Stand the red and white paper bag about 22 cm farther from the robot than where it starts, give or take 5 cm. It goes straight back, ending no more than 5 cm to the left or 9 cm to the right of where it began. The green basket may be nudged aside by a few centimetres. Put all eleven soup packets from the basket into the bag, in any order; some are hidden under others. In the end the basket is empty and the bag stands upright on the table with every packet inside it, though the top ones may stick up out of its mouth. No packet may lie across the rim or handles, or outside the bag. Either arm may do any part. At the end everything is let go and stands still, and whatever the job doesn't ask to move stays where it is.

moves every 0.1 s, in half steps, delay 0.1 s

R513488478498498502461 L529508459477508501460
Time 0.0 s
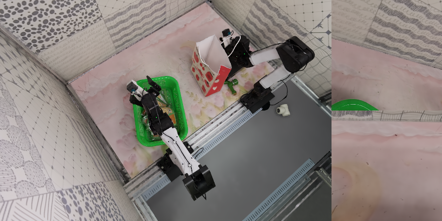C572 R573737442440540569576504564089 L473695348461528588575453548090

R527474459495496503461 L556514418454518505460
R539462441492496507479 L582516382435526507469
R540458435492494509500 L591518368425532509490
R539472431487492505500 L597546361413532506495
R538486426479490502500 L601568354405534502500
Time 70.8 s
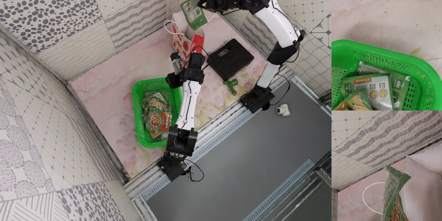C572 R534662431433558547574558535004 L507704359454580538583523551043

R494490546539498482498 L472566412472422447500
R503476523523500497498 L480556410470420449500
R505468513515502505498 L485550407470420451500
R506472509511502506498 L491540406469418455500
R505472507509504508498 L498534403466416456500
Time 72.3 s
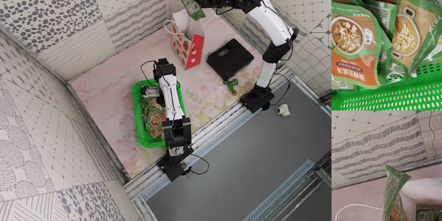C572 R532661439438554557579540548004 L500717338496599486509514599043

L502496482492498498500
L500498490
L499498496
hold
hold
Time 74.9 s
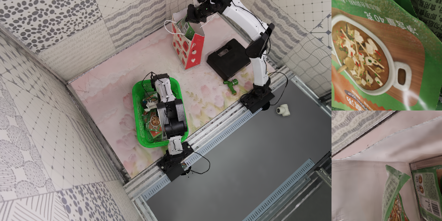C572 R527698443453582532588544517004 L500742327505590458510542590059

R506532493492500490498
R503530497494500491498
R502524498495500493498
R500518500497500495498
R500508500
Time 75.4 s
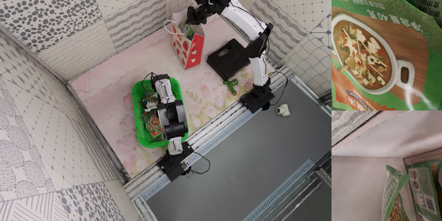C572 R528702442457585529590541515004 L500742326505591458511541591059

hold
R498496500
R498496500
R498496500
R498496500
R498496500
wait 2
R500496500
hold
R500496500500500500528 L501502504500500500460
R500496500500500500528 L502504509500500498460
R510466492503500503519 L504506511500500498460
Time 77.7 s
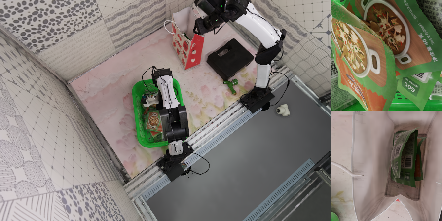C572 R539686418467587535585512551030 L499728329498594466511534593002

R529504508510498484500 L504392521546496516498
R522502505506498489500 L503428515530496511499
R520502504506498491500 L500462508515496505499
R516500501504500493500 L499490504
R514494501 L501498506
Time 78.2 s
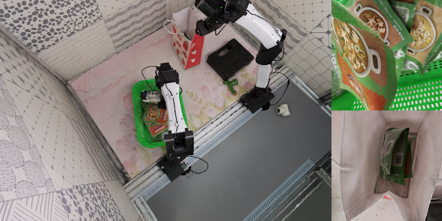C572 R541687418472588538585504553030 L500712331492599491508510599002

R508490500 L501498506
R504490499 L501498506
R500490500 L500498508
R498492500 L499500506
R498496500 L499500504
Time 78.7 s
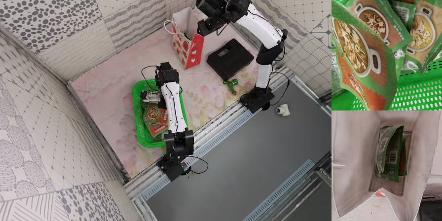C572 R543687418474588539585502553030 L500712331491599490508510599002

hold
hold
hold
R491490492485504523510 L517476514522510492499
R485478485470508545510 L535450528545520483499
R478460477456510564506 L551424539565530473499
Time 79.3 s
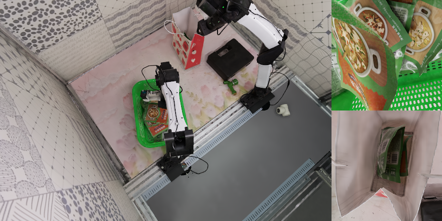C572 R544686418470588536586509551039 L501710332493600494509506599002

R469444471449508577500 L560408545579536466499
R461434461444502582500 L565406553581540464499
R459432454441496584500 L567410561581542464499
R464422447441490584500 L566410565583542464499
R473410443441484584500 L566410565585544465499
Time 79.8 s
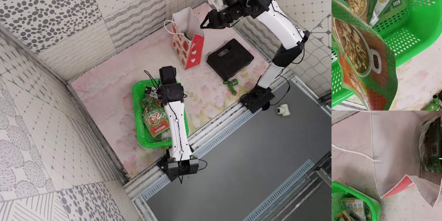C572 R544677413438577518577553536040 L510695334511593534524464590002

R490396432443474584500 L566406563587544465499
R504388425447468585500 L566398565591546466499
R528390408450456581500 L568388566593546467499
R545388393452446580500 L568380566597546467499
R573400378460434573500 L566374563601546468499
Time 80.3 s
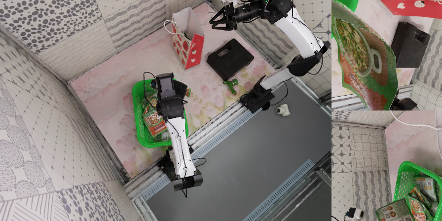C572 R548661402409542492540590516040 L519684340539567564527426562002

R593412368466424566500 L566366557603544467499
R569436398478436546500 L563358552605544467499
R537456432490452529500 L562348546607542467499
R507474467497468516500 L554354534600538474499
R496496489495480505500 L551362519590534480499
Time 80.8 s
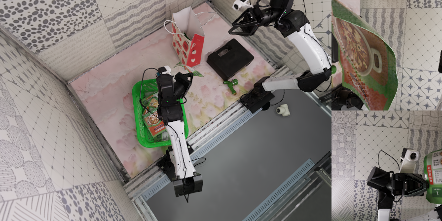C572 R561647384407508463505600508040 L527673350561524575515403519002

R495506497495486503500 L545372510583530485499
R494508501496488501500 L538384502577528486499
R494508501496492499500 L526408491563520493499
R496504501 L519428479549516498499
L514442472538510502499
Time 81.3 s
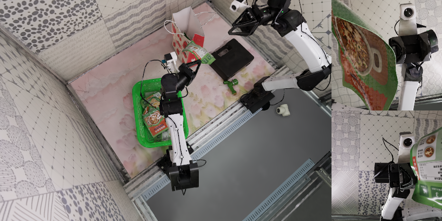C572 R561648384410505457503600505040 L533662357571493571502401488001

L512454472532510505499
L511468476525508505499
L509472475523508507499
L508476479521506507499
L506476483520504504499
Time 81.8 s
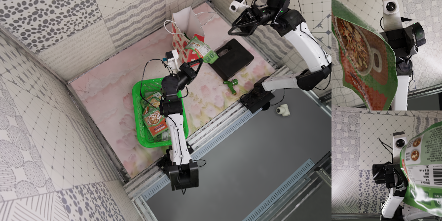C572 R561648383410505456503600505040 L534659355573488567501402481001

L502478488516500503499
L499484494512500502499
L498492498506498501499
hold
hold
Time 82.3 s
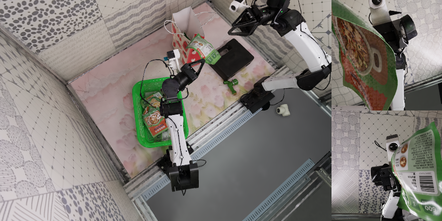C572 R561648383410505456503600505040 L535656353575484565503404473001

L497502503
L497502503
L497504503
L497504503
L497502503
L497502503
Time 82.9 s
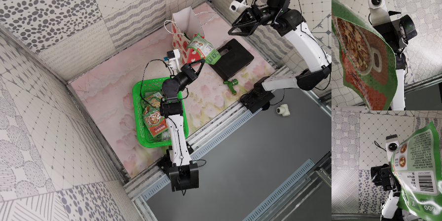C572 R561648383410505456503600505040 L535656353574484565503404472001

hold
hold
hold
hold
hold
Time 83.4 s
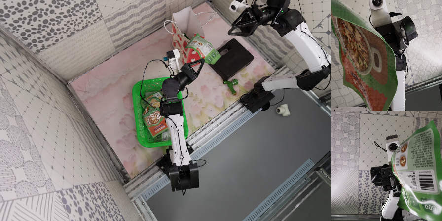C572 R561648383410505456503600505040 L534656353574484565503404473001

hold
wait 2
R495512487492498507500 L507496485507502487499
R487524473485496511500 L514494472513502476499
R481534465476494515500 L519488459520504463499
R478524469475494521500 L521470451527504459499
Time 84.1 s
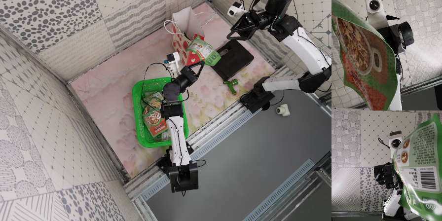C572 R560652379411502454502600501040 L535659352573480565498404473001

R471510473477498524500 L517454446532502456499
R467500471479498524500 L512446441536500455499
R463484470485500521500 L506450454530500465499
R458482475488504518500 L496456469521498476499
R452490486490506510500 L492462480515498485499
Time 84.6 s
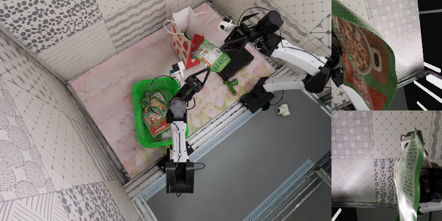C572 R554655370415487448492599489040 L540659345567458561477410463001

R448504495489506502500 L495470485512500490499
R458514505489506496500 L497472485512500492499
R471516510491506494500 L499472485512500492499
R481518510493506494500 L499476485511500494499
R483522511495504493500 L501478486511500496499
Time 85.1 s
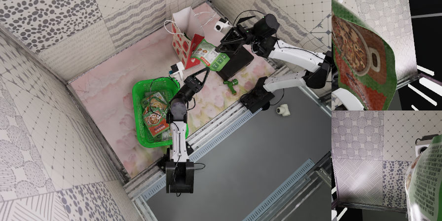C572 R549651367415481450486598487040 L539657345565454561474412461001

R485524511495502493500 L501484488511502498499
R485524511495502493500 L502486490508502500499
R486524509495502493500 L501492494
R488524508495502493500 L501494494
R492522507495500493500 L501496496
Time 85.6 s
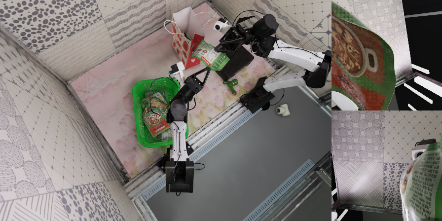C572 R548652368415480451485598486040 L539656344564451559472414458001

R495520503497500493500 L501498496
R496518501497498493500
R498512500
R500508500
hold
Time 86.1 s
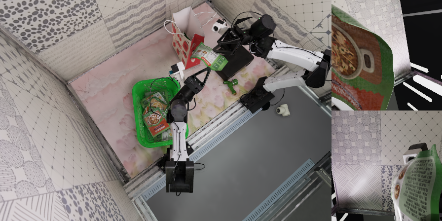C572 R547654369414482452488598484040 L539655343564450558472414457001

R505494497 L499504504
R507482495505500507500 L499512512491500502500
R509474494506500509500 L502522521485500501500
R509474494506500511500 L501524523485500501500
R500500500500500500500 L500500500500500500500
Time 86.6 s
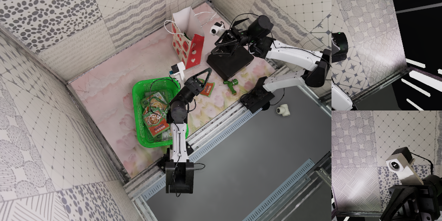C572 R546658369414485452493598482040 L539653341564447555472416453000

L500500500500500500500
hold
hold
R504488499501500504500
R507476495505500507500
